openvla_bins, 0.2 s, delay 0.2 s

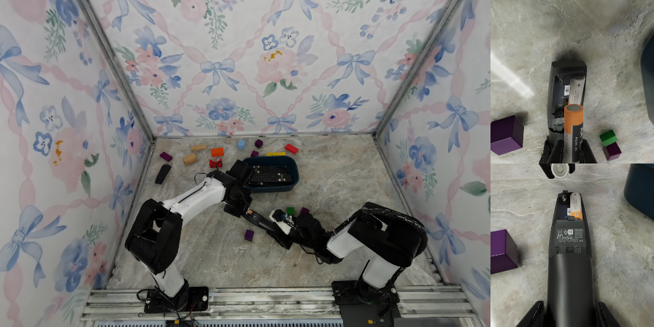R 106 245 896, -71 -6 70, 55 -67 49, 39. L 2 166 881, 31 47 83, 44 -84 31, 13. Camera 882, -2 -61 -80

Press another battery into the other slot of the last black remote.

128 128 128 128 128 128 0 129 132 132 126 129 128 0
